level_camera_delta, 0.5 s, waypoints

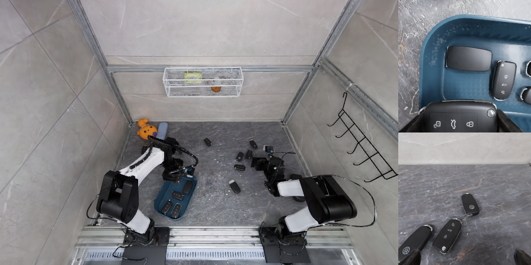R 352 788 496, 1 36 93, 100 -1 -1, 91. L -108 787 373, 26 96 -3, -26 4 -96, 65. Camera 887, 0 76 65, 100 0 0

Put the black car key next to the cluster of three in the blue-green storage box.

R500500500 L506551481507510497477
